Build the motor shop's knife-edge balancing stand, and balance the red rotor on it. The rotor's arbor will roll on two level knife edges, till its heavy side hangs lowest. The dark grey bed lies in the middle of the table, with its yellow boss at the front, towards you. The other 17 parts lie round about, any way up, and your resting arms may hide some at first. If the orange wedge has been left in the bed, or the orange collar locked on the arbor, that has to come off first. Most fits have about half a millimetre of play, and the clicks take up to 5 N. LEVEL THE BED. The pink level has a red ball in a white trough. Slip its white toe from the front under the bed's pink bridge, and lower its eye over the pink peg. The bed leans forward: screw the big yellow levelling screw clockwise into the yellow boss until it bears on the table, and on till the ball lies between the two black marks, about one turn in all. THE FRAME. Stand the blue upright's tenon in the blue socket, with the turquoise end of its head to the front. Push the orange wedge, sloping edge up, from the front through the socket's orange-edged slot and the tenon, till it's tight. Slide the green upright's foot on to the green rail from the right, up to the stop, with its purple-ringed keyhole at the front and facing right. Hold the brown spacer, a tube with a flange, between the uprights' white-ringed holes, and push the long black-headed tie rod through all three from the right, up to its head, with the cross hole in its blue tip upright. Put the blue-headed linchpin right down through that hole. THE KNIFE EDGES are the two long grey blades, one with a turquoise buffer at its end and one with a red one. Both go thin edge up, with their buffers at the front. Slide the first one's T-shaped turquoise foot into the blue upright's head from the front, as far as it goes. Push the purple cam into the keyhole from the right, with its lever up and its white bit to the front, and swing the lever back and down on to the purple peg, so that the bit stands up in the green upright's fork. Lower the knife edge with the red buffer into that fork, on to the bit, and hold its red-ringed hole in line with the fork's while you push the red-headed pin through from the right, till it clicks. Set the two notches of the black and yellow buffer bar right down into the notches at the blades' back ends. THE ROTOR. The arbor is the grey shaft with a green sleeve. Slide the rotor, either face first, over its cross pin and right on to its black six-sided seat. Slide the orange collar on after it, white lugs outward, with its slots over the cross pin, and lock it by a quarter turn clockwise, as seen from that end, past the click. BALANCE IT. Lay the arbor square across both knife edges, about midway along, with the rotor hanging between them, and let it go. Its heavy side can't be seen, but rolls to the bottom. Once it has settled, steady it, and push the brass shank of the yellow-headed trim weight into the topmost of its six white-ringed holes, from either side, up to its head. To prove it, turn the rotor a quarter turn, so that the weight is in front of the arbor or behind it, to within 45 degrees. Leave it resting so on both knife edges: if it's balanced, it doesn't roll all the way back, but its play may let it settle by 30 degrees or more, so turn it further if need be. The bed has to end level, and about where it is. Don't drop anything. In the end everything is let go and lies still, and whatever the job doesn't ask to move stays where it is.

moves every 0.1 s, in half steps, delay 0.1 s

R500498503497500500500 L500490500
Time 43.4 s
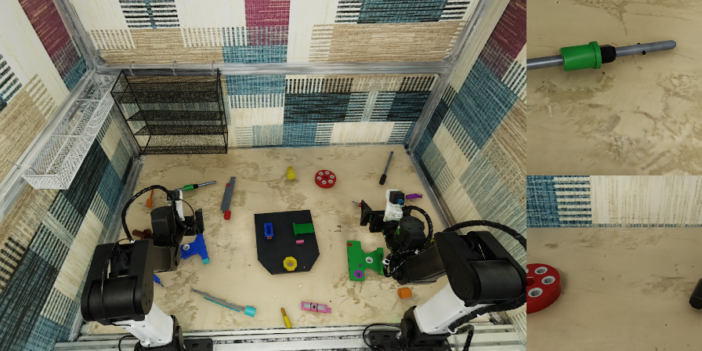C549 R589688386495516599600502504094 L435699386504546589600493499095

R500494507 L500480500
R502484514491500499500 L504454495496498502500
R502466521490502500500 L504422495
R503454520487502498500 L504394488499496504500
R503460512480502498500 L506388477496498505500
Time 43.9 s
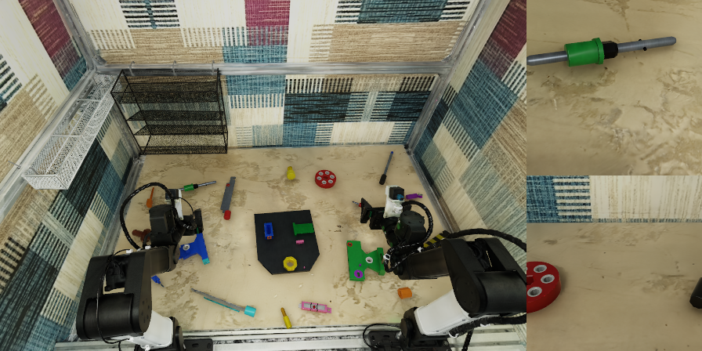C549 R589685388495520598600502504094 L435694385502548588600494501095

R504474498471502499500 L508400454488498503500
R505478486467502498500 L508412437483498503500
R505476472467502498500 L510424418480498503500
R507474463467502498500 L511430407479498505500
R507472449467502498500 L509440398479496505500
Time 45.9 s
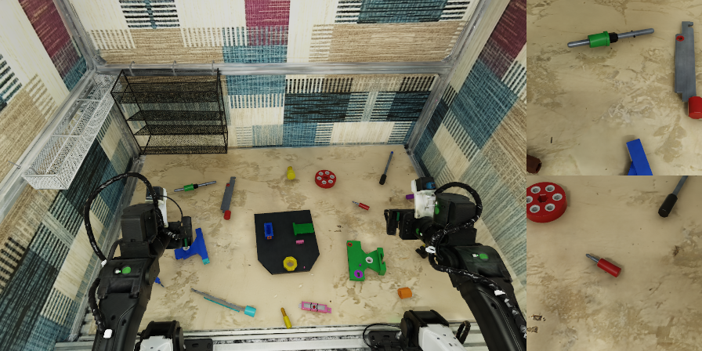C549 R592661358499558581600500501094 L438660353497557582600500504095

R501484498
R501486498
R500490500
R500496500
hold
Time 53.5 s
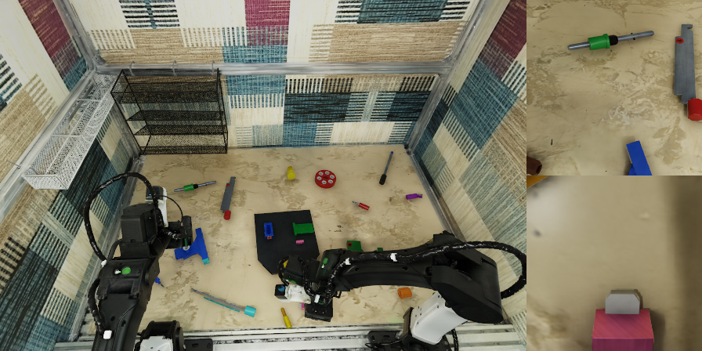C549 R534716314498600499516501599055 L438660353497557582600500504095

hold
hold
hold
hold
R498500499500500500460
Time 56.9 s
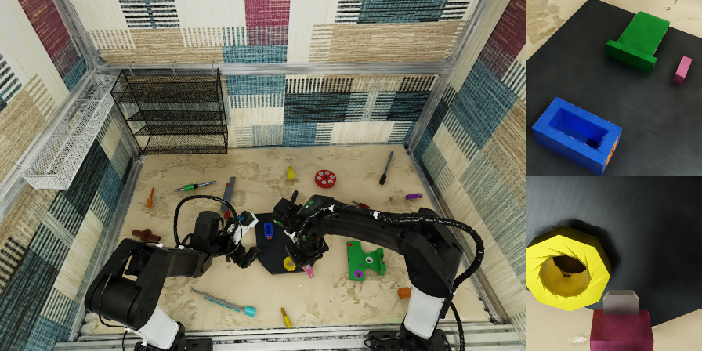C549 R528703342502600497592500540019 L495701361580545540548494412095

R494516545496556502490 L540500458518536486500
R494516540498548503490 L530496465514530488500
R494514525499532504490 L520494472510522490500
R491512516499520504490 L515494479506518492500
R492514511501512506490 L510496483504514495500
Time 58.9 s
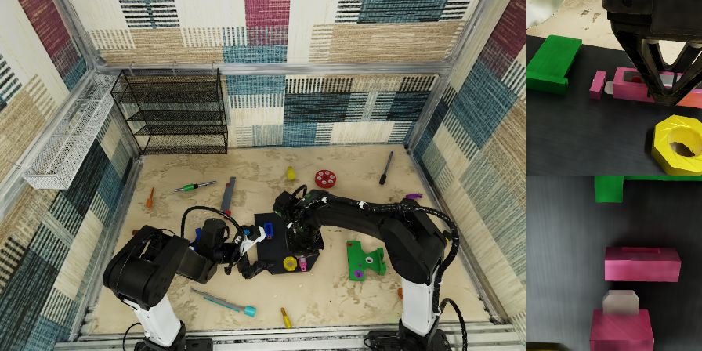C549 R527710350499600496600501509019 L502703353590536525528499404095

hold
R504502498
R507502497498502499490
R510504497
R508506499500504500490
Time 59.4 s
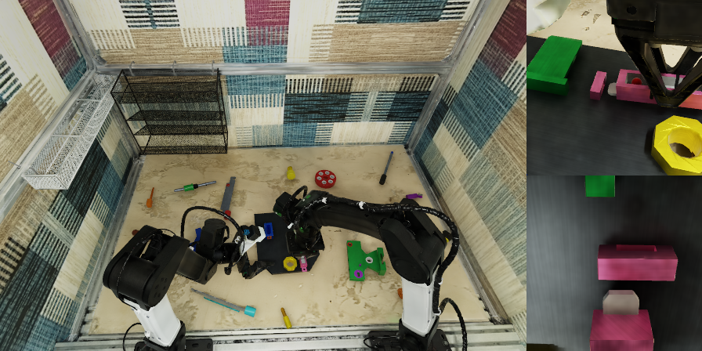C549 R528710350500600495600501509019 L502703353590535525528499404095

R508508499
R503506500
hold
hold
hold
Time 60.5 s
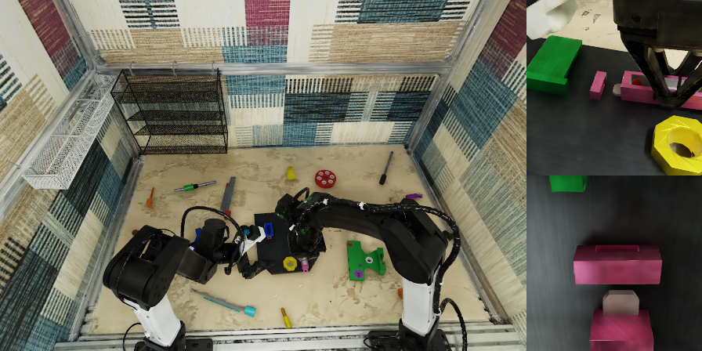C549 R529712349500600495600500507019 L502703353590536525528499404095

R498500506
R497502508
R496502512502500501500
R496502516
R496502519
R496502522
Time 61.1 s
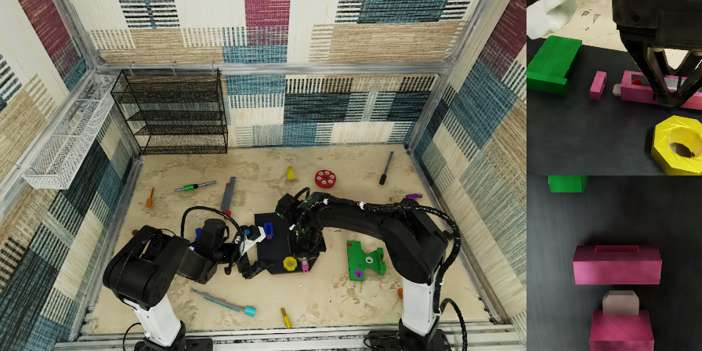C549 R529712349499600494600501507019 L502703353590536525528499404095

R495502524
R495502521
R493502517
R492502514
R493502513
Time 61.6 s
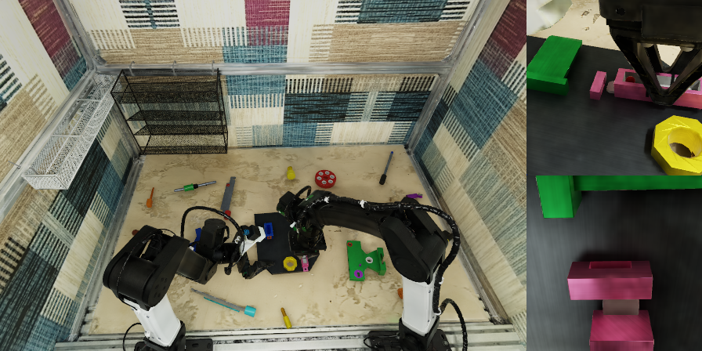C549 R529712350498600494600502505019 L502703353590536525528499404095

R493502513
R493502513
R493502513
R496502509
R498502506
R498502503
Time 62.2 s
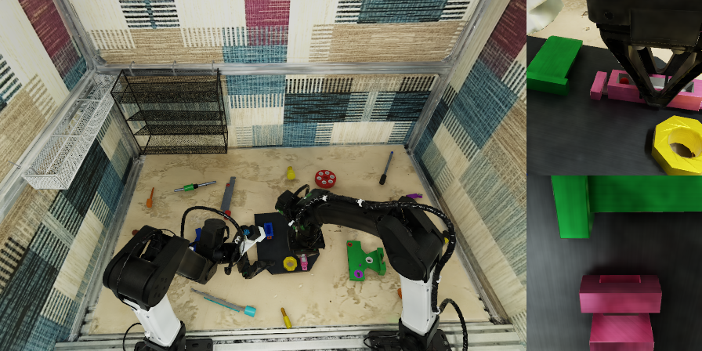C549 R529712352499600494600501507019 L502703353590536526528499404095

hold
hold
R499502504503500502509
R500502507
R500502510504500501500
R500502510504500501500
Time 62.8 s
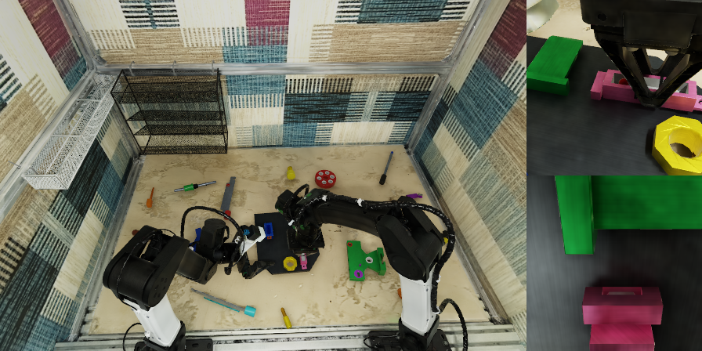C549 R529712353499600496600502507019 L502703353590536526528499404095

R500502507507500500500
R500504507512500501500
R499504504512500501500
R500506503513500502500
R500504503513502499500
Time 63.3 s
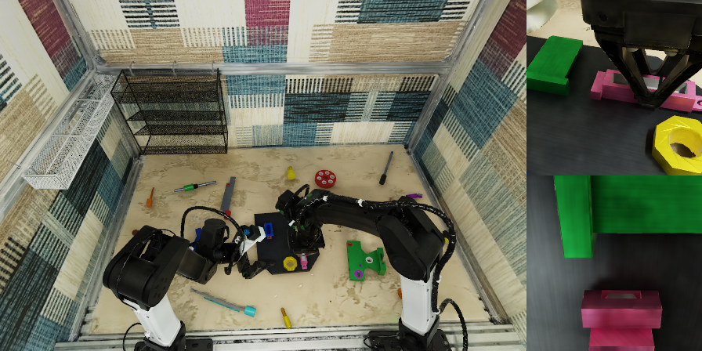C549 R529712353498600496600502507019 L502703353590536526528499404095

R501504506513502499500
R503502507511502498500
R501500506508502499500
R501500506508502499500
R501500506508502499500
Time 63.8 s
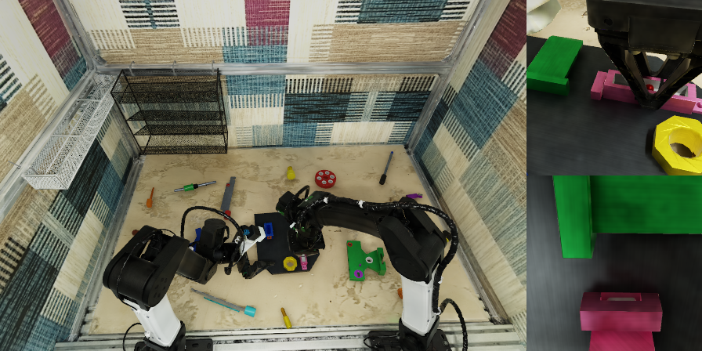C549 R529713353498600498600502508019 L502703353590536526528499404095

R502500504508502499500
R501500506507502500500
R502500504507502500500
R502500504507502500500
R502500504506502499500
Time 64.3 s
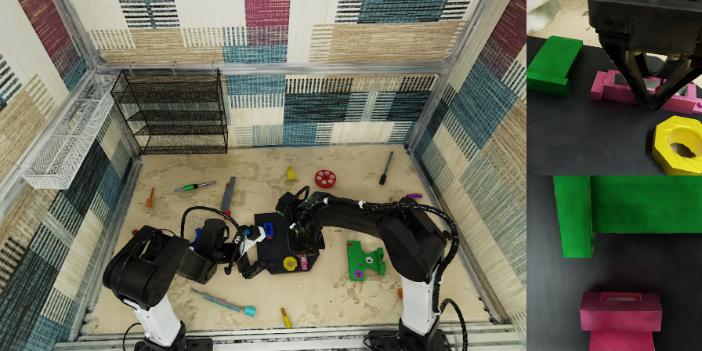C549 R529713353498600499600502508019 L502703353590536526528499404095

R502500504
R502500504
R502500504
R502500504
R502500504
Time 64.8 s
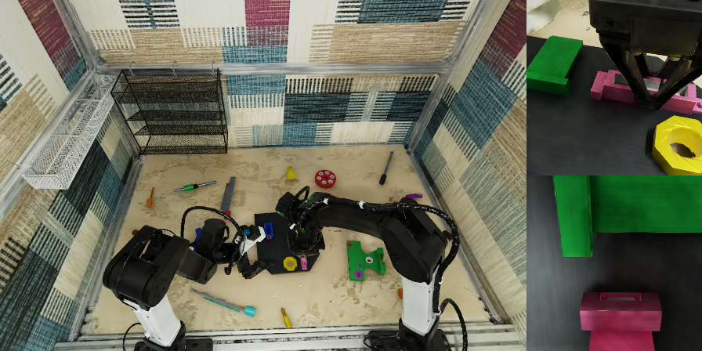C549 R529713353498600500600502508019 L502703353590536526528499404095

R502500504
R502500504
R500500503503500500522
R500500500500500500522
R501498496497500500512
R504496488493500500500
R504496488493500500500
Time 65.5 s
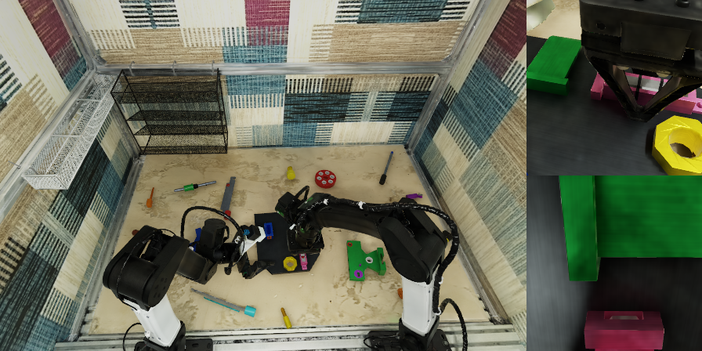C549 R528714355498600503600502508040 L502703353590536526528499404095

R502496487493500500500
R502496487493500500500
R502496487493500500500
R500496490
R501496491
R499496494
R497496500
R496496502
R495496504
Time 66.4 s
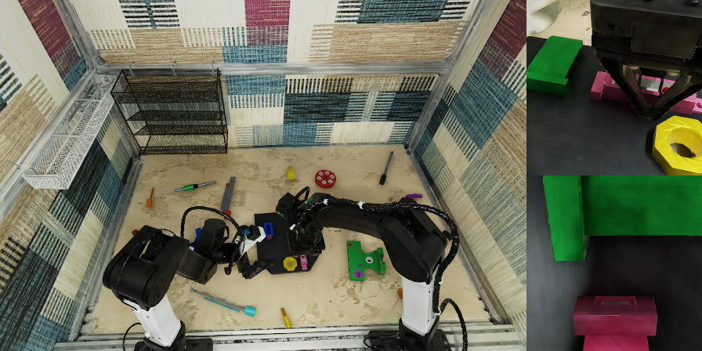C549 R529714353499600500600501508040 L502703353590536526528499404095

R495496504
R498498503
hold
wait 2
R500494500500500500505
R502488497500500500505
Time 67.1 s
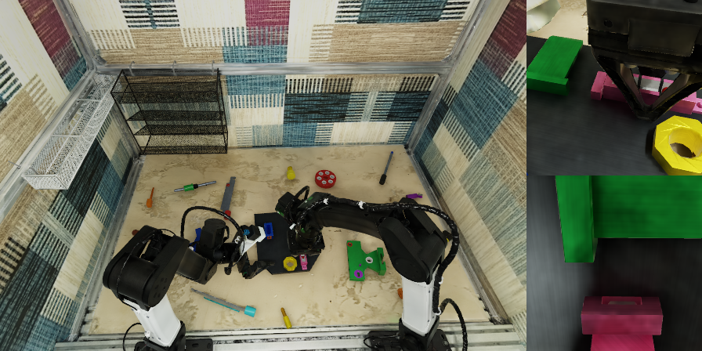C549 R529713353498600500600502508041 L502703353590536526528499404095

R501472498
R501456498
R494446518504502505500
R491442536509504509500
R481444575516506516500
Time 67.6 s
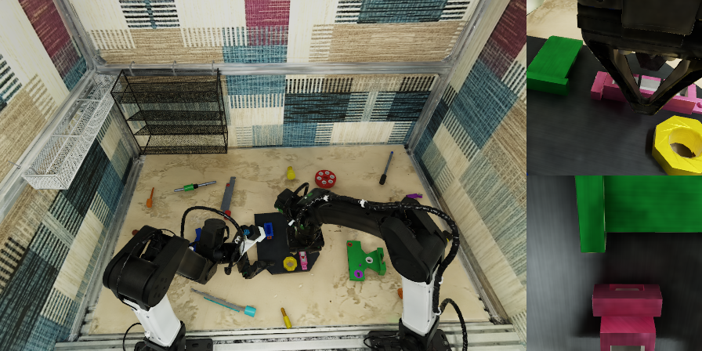C549 R528709355498600501600502507045 L502703353590536526528499404095

R478450610521510522500
R478458637527510527500
R478472650530510527500
R483484653531508525500
R481484659535506527500
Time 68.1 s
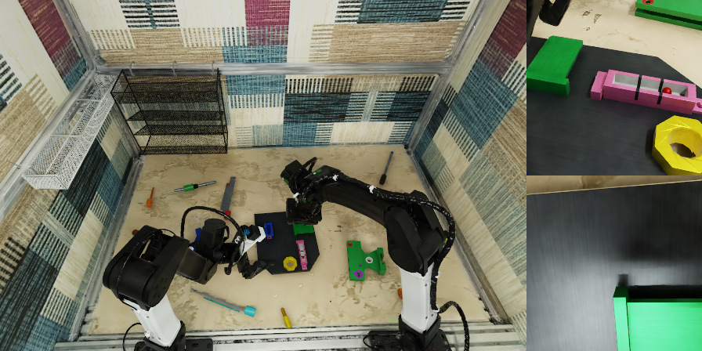C549 R525700377485598515599515499045 L502703353590536526528499404095

R491490663540506526500
R497494668543506526500
R505498664544506524500
R509496662545506523500
R510490643545504520500
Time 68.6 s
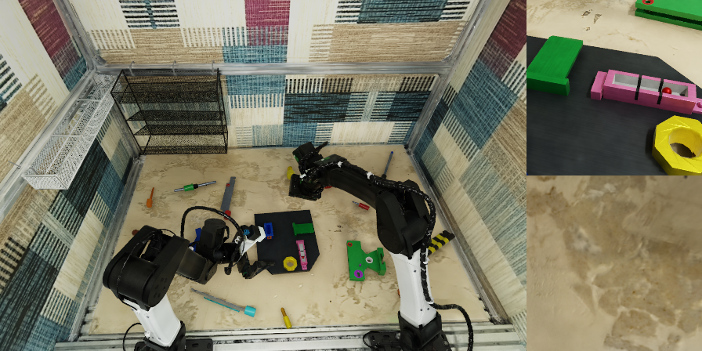C549 R528703405475591534596528495045 L502703353590536526528499404095

R508482629543502519500
R502476603538500515500
R498472585533500512500
R494472563526498509500
R492472546521498508500
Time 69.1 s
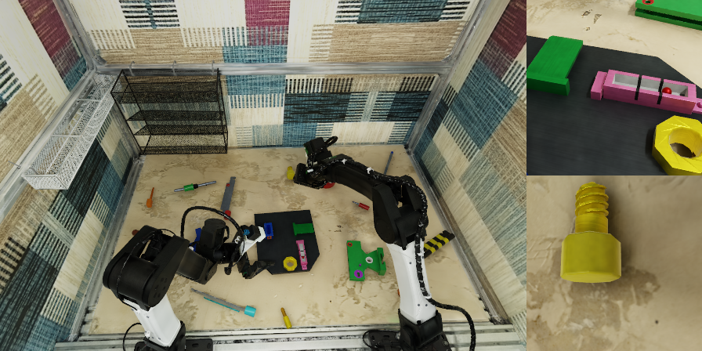C549 R532705423471582549594535496045 L502703353590536526528499404095

R491476536517498507500
R493480530515498506500
R494482525514498505500
R494482525514498505500
R495484524512498504500
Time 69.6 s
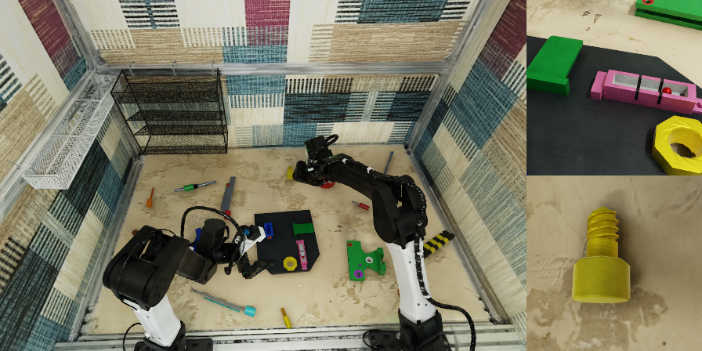C549 R532703425470580552593537497045 L502703353590536526528499404095

R496486519510498503500
R497490515508500503500
R497492510
R498496506
R499498502
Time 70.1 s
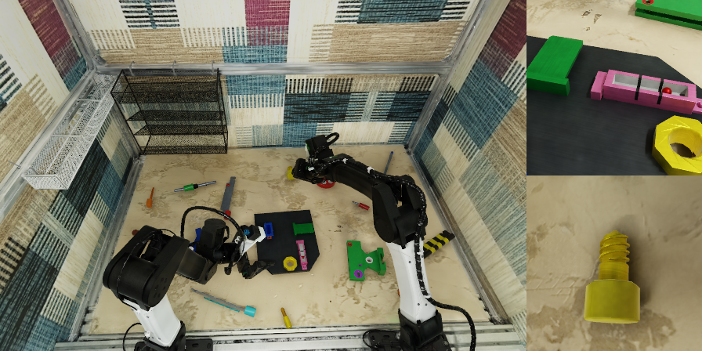C549 R531701428468577555592538500045 L502703353590536526528499404095

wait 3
R500500497
R497502498498504499500
R492510501498506499500
R488516506500508500500
R489530515498508499500
R485538521498506499500
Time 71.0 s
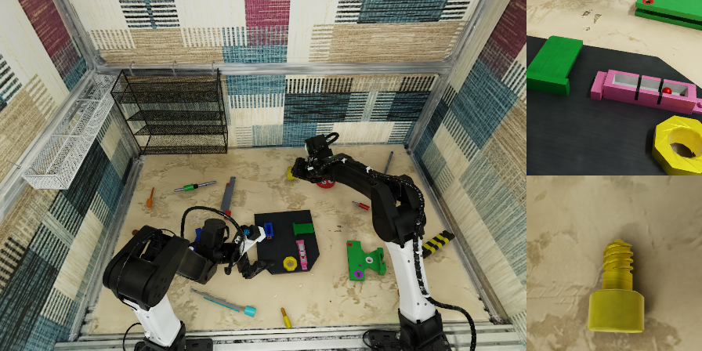C549 R531702429468576556592539499045 L502703353590536526528499404095

R482538524
R482536522
R483526517
R484518516
R485512511
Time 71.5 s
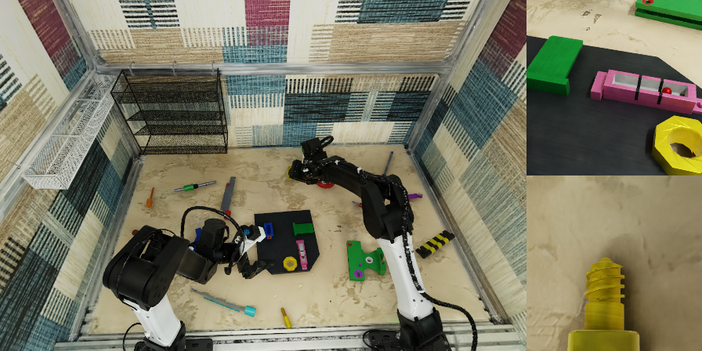C549 R529710434469577555592540497045 L502703353590536526528499404095

R487508508
R489506502
R490504500
R492504497
R491504496
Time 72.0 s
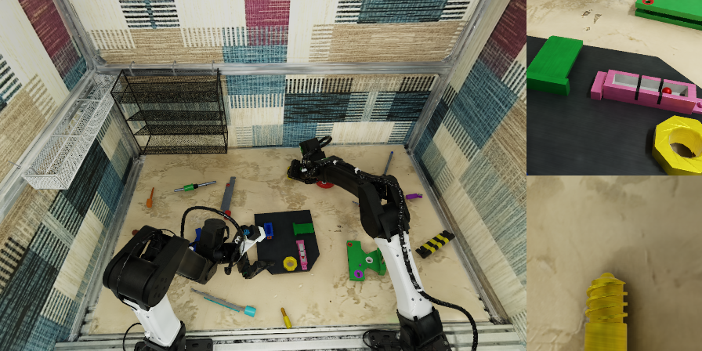C549 R528711436468577556592540497045 L502703353590536526528499404095

R491504496
R491504496
R492504497
R495504496
hold
hold
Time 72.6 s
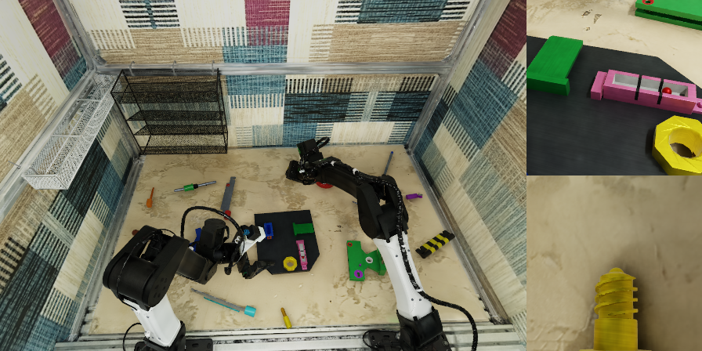C549 R527712435469577556592539497045 L502703353590536526528499404095

hold
R503500500500500500471
R503502500500500500471
R501502498500500500483
R501502498500500500484
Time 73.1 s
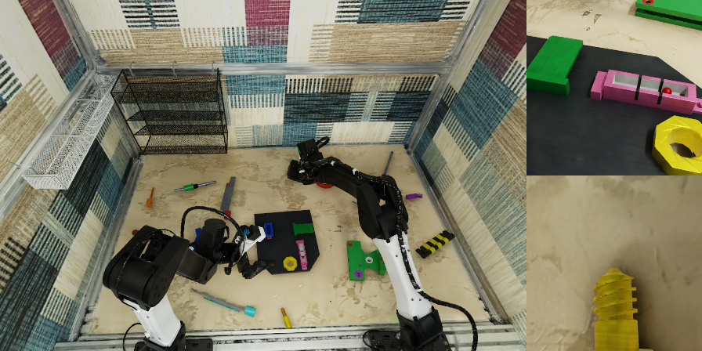C549 R527712435470577557592539496032 L502703353590536526528499404095

R501502498500500500484
hold
hold
hold
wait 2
R502502497
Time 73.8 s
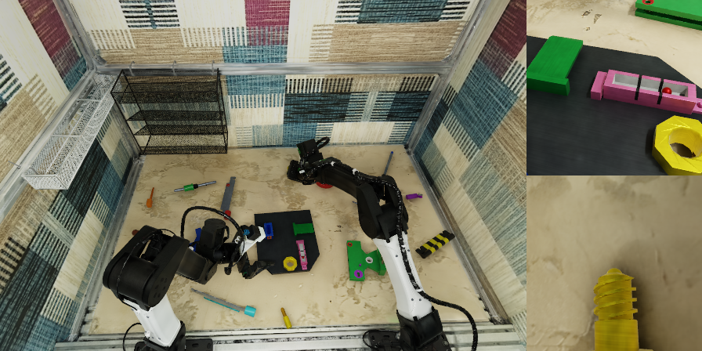C549 R527712436469576557592539497032 L502703353590536526528499404095

R502502497
R502502497
R502502497
R502500497
R502502497
R502500497
R502502497
R502500497498500499514
R502502497498500499514
R502502497498500499511
R500492503
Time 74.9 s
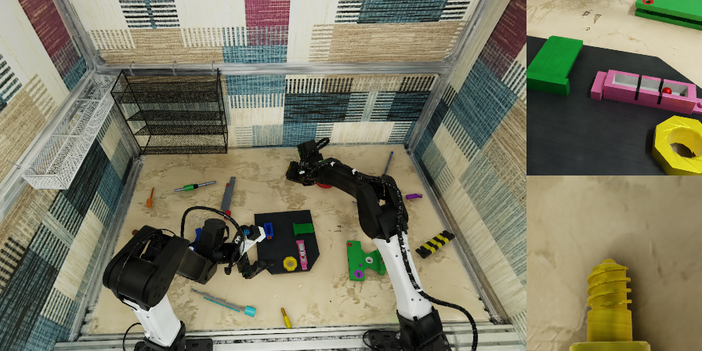C549 R527713435470577556592539496045 L502703353590536526528499404095

R498488506
R498488506
R498488506
R498488506
R499484504
R502480501
R505472494
R508462486
R512450479
R512436479
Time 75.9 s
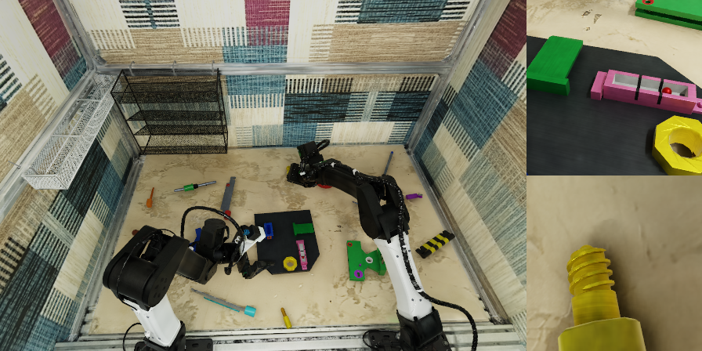C549 R528714432471579554593538495045 L502703353590536526528499404095

R514430481506500502500
R514434481506500502500
R514446481
R514458481
R511468485
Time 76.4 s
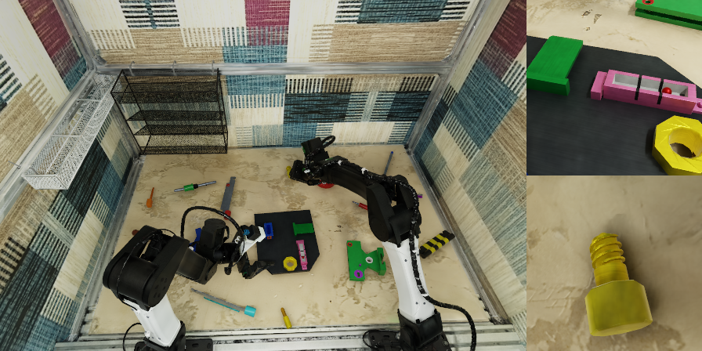C549 R530705429470577556592539496045 L502703353590536526528499404095

R508474489
R506478492
R505480494
R504480495
R504478495
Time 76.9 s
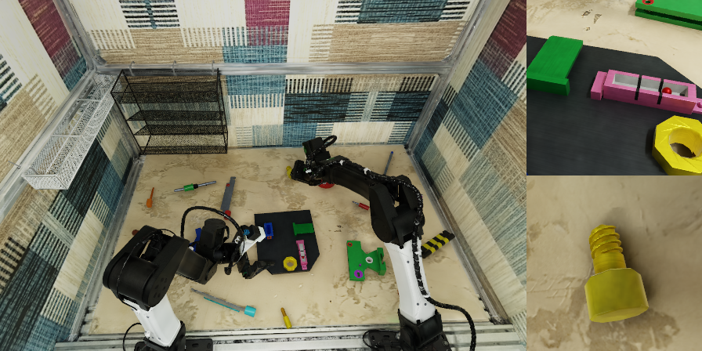C549 R530704427470578556592538496045 L502703353590536526528499404095

R502478497
R500484500
R500494500
R500504500
R500506500
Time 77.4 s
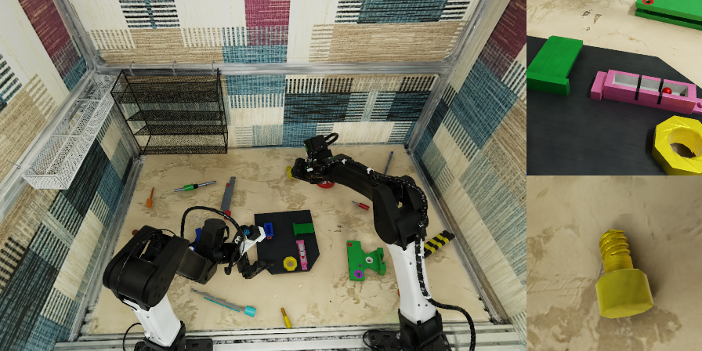C549 R530700427470576557592539497045 L502703353590536526528499404095

R500506500
R500506500
R500506500
R500506500
R500506500
R502506501
R502506501
R499508502502500497520
R498510503507498493520
R495516504519496487511
R493518507530494479500
R489508509539492476500
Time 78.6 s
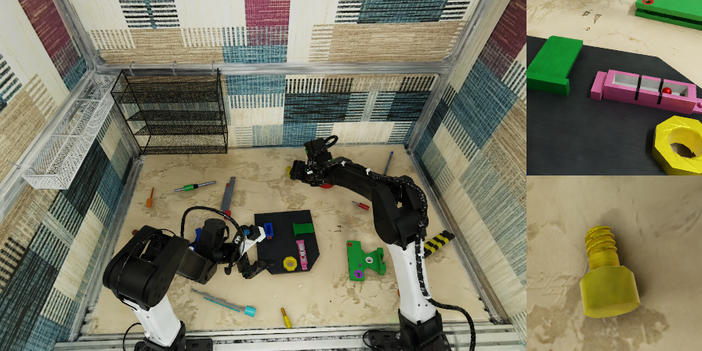C549 R532704426473577558594534498065 L502703353590536526528499404095

R479486512546492477500
R477468515548492481500
R480454518546494484500
R485444521541498490500
R486442522536500494500
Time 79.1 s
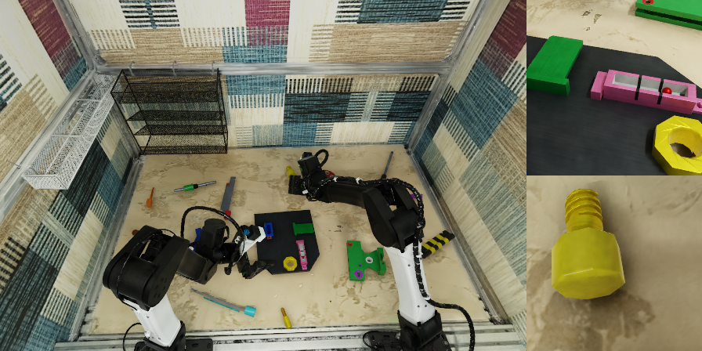C549 R532712424481571568598518508065 L502703353590536526528499404095

R487446518528500498500
R485454514522500501500
R486458509516500502500
R486462509513500502500
R485464507512500504500
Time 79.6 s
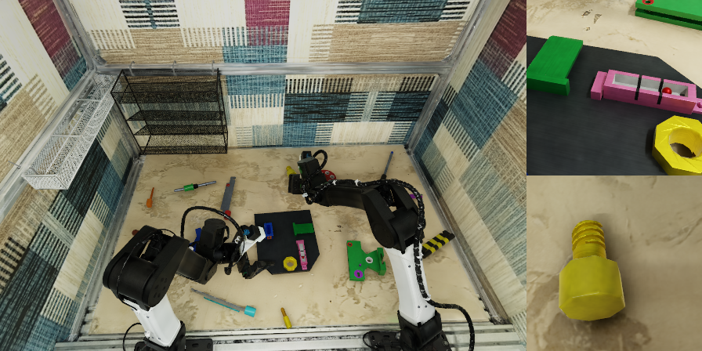C549 R532709426483565574599514510065 L502703353590536526528499404095

R486468505510498503500
R492478504506500502500
R498492503
hold
R500506500
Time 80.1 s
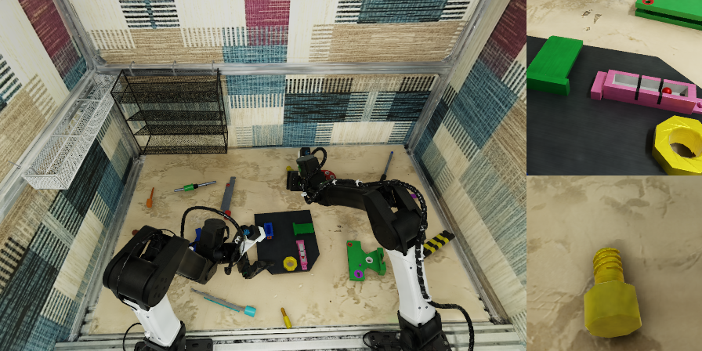C549 R530704426482561578598514511065 L502703353590536526528499404095

R500506500
R500506500
R500506500
R500506500
R500504500
R500506500
R500504500
R500504500
R500506497501498496500
R498508496504496491500
R498510489507492480500
R496514485510488473500
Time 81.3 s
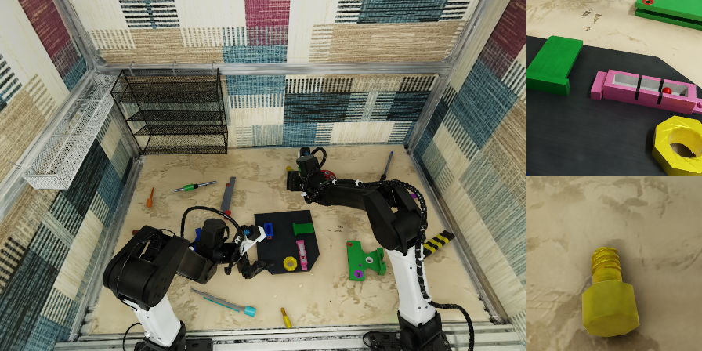C549 R530704426483561578599512512065 L502703353590536526528499404095

R498518482511486468500
R501518481511486468500
R505512486512490474500
R507506490511492478500
R505502494508496486500
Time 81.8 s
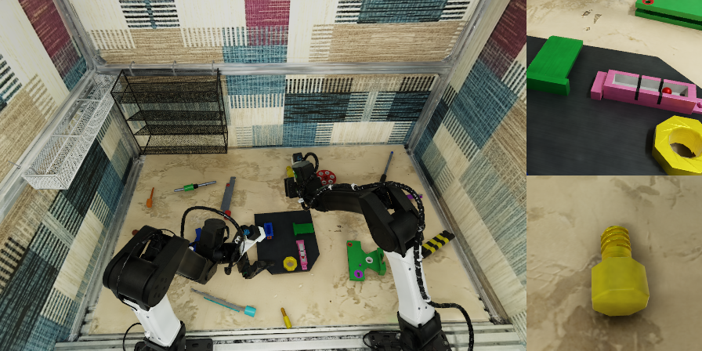C549 R529707423487560579598496520065 L502703353590536526528499404095

R504500495507496490500
R502498497506498495500
R502500497
R504500495
R504502495
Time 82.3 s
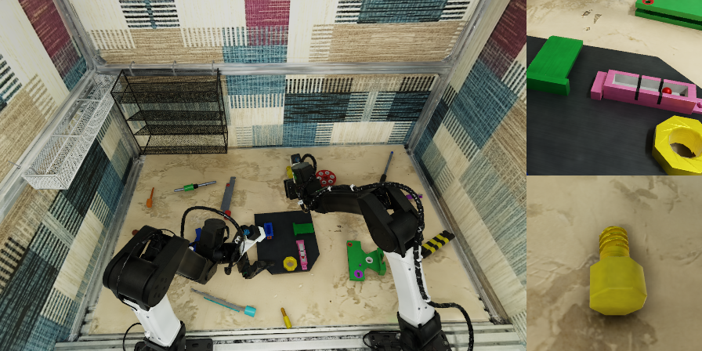C549 R529707423488559580597490521065 L502703353590536526528499404095

R502500497
R500494500
R499492502
R500494500
R500496500
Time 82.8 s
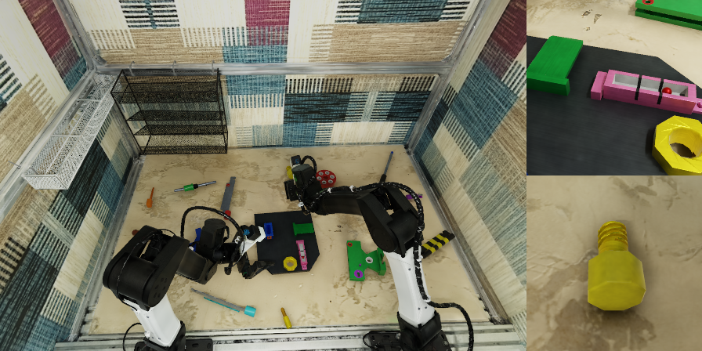C549 R529707423488558581597489522065 L502703353590536526528499404095

R500496500
R500494500
R500494500
R500496500
hold
hold
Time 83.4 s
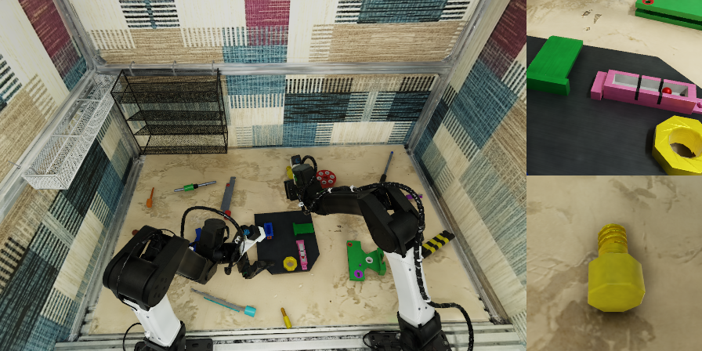C549 R529707423488558581597489521065 L502703353590536526528499404095

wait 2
R500498507495498504500
R498494513493496507500
R497490525489494512500
R494486535487492518500
R498494533487494515500
R503514527486496512500
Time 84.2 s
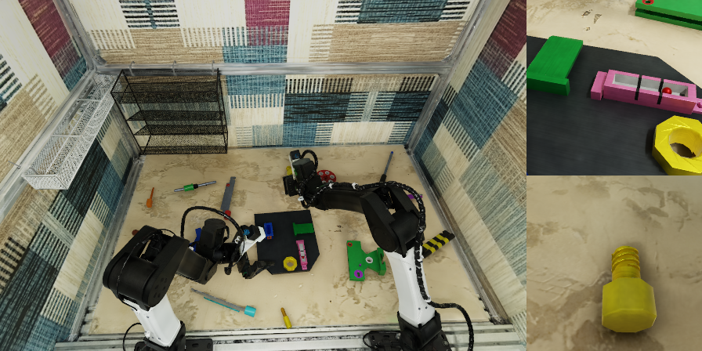C549 R527702426483558580597494524065 L502703353590536526528499404095

R499538519485498507500
R494554518485498504500
R493568527487498501500
R495580534486498499500
R499584536486498499500
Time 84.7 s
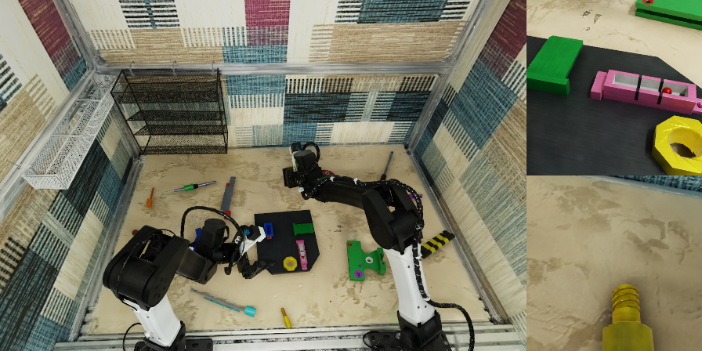C549 R526700431480557580597499525065 L502703353590536526528499404095

R501580536487500498500
R502570531488500499500
R503566527488500499500
R503560520490498497500
R506560516490498497500
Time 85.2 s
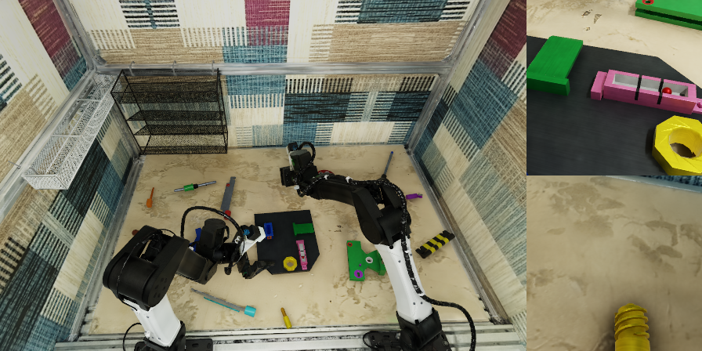C549 R524706436480558579597499525065 L502703353590536526528499404095

R509558511488498499500
R509556509488500499500
R511554505490500497500
R509552504490500497500
R509552504490498497500
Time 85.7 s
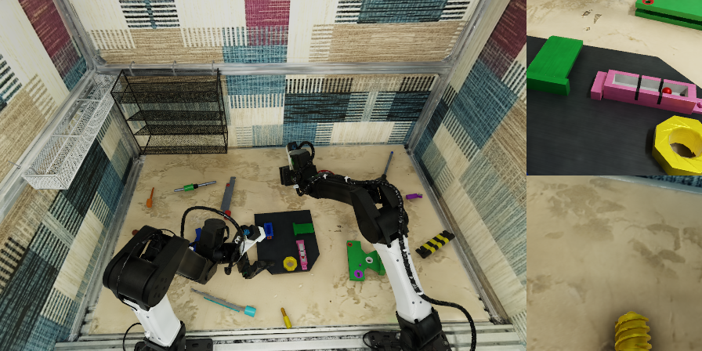C549 R524707438480558579597499525065 L502703353590536526528499404095

R509552504490500497500
R510548503490500497500
R507534500491500499500
R503512500
R496494502
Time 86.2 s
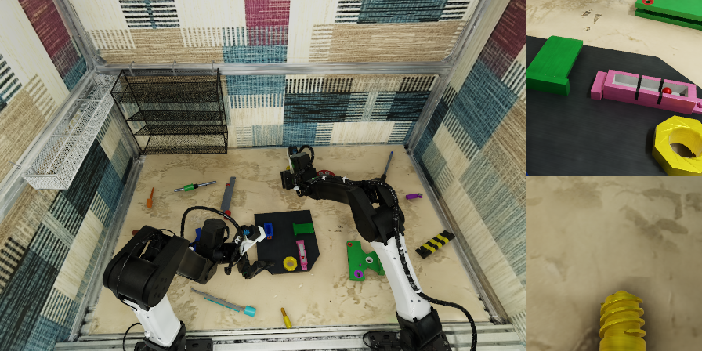C549 R526714438481563576597499525065 L502703353590536526528499404095

R495488504
R496492502
R497494500
hold
hold
